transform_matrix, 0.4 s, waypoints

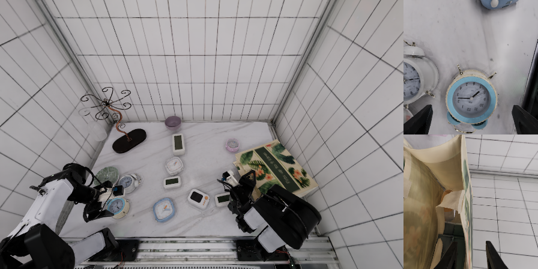R 279 -297 120, 82 -57 -5, 9 4 100, 33. L 160 327 93, 6 -34 -94, -98 -20 1, 91. Camera -54 -59 800, 65 0 -76, 0 -100 0
right matrix: 0.563 0.086 0.822 0.279 0.822 0.038 -0.568 -0.297 -0.080 0.996 -0.050 0.120; gripper: 0.033
left matrix: 0.195 -0.979 0.059 0.160 -0.918 -0.204 -0.340 0.327 0.345 0.013 -0.938 0.093; gripper: 0.091

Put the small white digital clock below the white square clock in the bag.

right matrix: 0.507 0.074 0.859 0.283 0.860 0.027 -0.510 -0.272 -0.061 0.997 -0.050 0.120; gripper: 0.034
left matrix: 0.196 -0.979 0.059 0.160 -0.918 -0.204 -0.341 0.327 0.345 0.013 -0.938 0.093; gripper: 0.093
